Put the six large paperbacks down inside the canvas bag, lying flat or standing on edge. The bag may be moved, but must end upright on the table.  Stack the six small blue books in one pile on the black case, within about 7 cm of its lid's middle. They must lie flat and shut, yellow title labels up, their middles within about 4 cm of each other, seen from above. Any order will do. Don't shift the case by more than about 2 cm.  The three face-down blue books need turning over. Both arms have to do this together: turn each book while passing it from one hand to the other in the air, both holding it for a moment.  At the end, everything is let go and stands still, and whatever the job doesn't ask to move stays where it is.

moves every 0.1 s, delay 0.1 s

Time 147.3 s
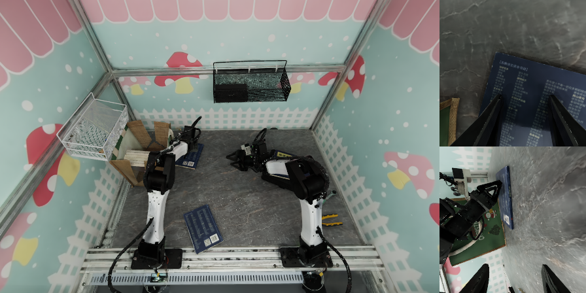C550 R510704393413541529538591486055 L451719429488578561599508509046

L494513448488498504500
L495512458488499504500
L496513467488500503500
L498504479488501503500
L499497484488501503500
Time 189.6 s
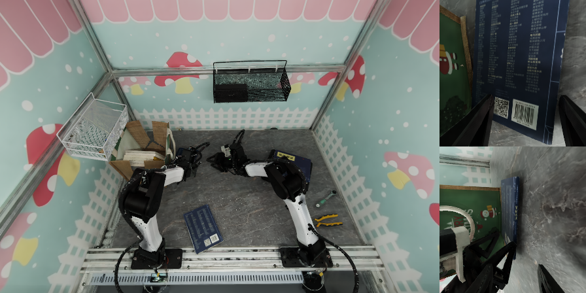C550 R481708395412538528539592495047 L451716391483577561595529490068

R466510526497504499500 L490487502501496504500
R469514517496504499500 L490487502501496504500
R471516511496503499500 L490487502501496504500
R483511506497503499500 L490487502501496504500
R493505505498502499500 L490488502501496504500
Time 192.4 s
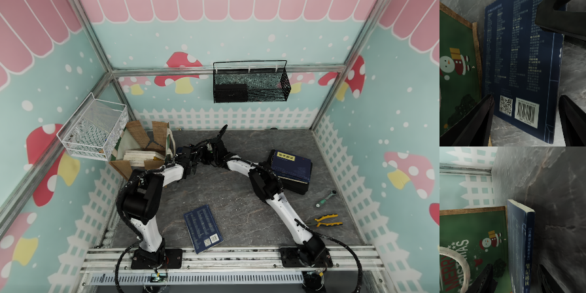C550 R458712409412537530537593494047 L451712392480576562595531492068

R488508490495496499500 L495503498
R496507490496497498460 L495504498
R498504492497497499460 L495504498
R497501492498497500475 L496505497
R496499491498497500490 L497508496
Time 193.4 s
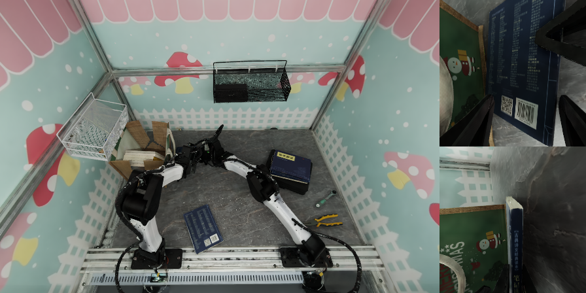C550 R455713409411538527537592493011 L450710393479574563594532494068

R497501492497498499491 L498510495497500501500
R498502493497498499491 L498510496497500501500
R498501493497498499491 L498510495497500501500
R498501493497498499491 L498510495497500501500
R498501494 L498510495497500501500
R498501494 L498510495497500501500
R498500494 L498510495497500501500
R498501494 L498510495497500501500
R498500494 L498510495497500501500
R498500494 L498510496497500501500
R498501494 L498510496497500501500
R498501494 L498511495497500501500
R498501494 L498510496497500501500
R498501494 L498511496497500501500
R498501495 L498511495497500501500
R498501495 L505500488497500501500
R498501495 L512490481497500501500
R498501495 L519477467497501501500
R499506496 L528469455496502499500
R504499498 L540460446497507498488
R509491498 L549452444501510496488
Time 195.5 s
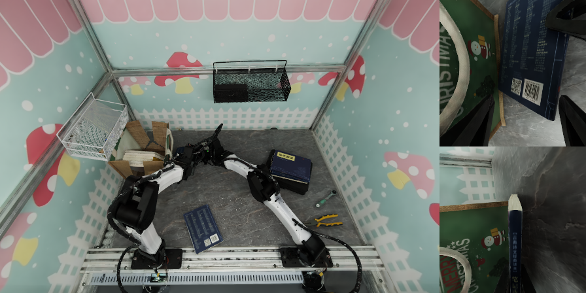C550 R454711408411538525537592493009 L448701384468573560591541499066

R514480496 L558450447504520499493
R519471499 L559452449505526504500
R527460505504503501492 L556455454506530509500
R532449512507505502492 L555456458506533512500
R538439516510507504492 L554455460507535514500
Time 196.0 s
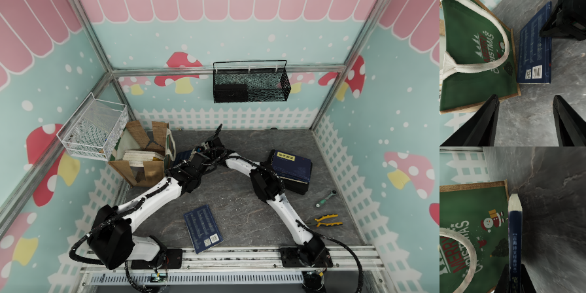C550 R457707398412544514542589485009 L460677366468560574582556490057

R541430521512508506492 L554454461507536515500
R549422522514511511492 L555452462507537516500
R553414524516513515492 L556449462508537516500
R556408522517514518492 L557446464508538516500
R552403523520513520492 L557445464509538515500
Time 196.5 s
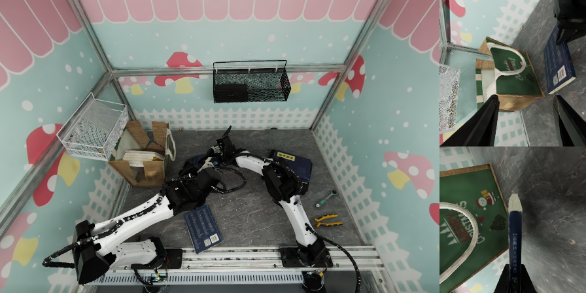C550 R473700387414550508546584469009 L471657352480542589554580474057

R551402521521513521492 L554455473508539516500
R551405518520513521492 L553465480508539516500
R552408516519514520492 L551484498508539515500
R553411514519514520492 L551500511508540513500
R553413513519514519492 L550505510505536507500
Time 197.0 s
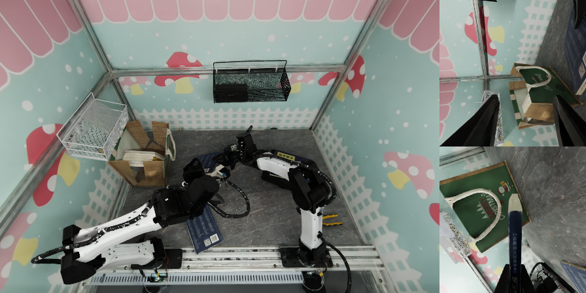C550 R491682379409541513532585459009 L478645347496529596518594473057

R555414511519513518492 L553495502503532498500
R540427518520512515492 L555483493503529490500
R525440525522510512492 L551483490502526488500
R513454530523509509492 L547486489501524488500
R510463530523509507492 L545488489501523487500
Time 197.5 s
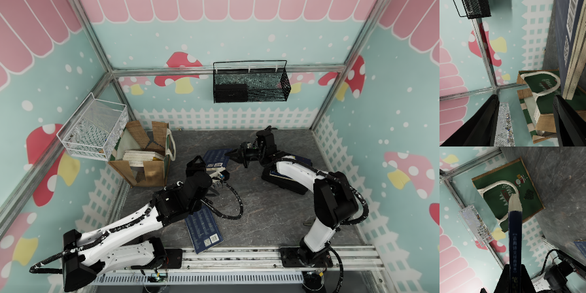C550 R505667374406531517520586453009 L479648352502528596503596472057

R511464531523509506492 L541489489500521487500
R511465531524509506492 L534491492500518489500
R509465529523509506492 L526494494499514491500
R507467526522508505492 L520497495499511494500
R503469519520505505492 L515500496498509496500
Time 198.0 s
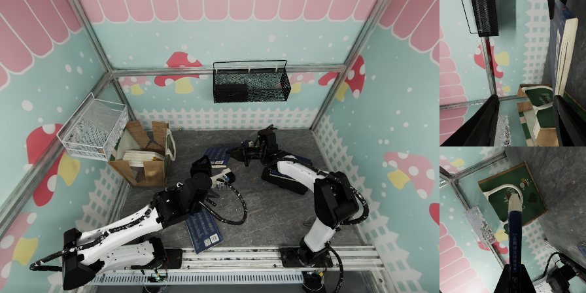C550 R507666378407529522517588456009 L487645350515525596508596473057

R500472512517503505492 L511501496498507498500
R498474508514501505492 L507502498498505499500
R498477505511500504492 L504501499
R498482503508499504492
R498487502506499503492
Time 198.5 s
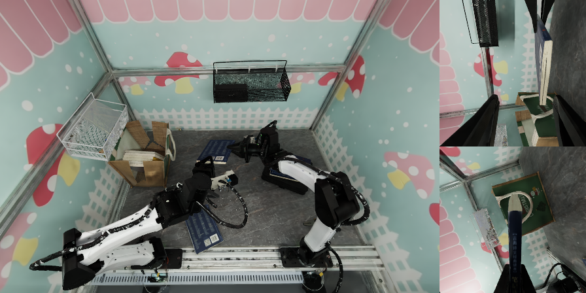C550 R507662381407525528514593465009 L490645349523526594508596472057

R499491502504500502492 L498500500
R499495501 L498500500
R499498500 L498500500
L498500501
L498500501
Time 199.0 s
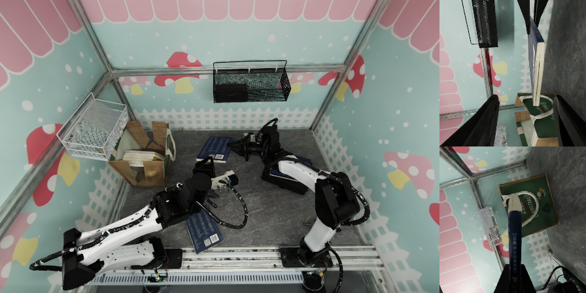C550 R507659382407521530512595470009 L490646349524526593508595471057

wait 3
L500508507500499499500
L501516514
L503523521500500498500
L506530524
L510526523499503499500
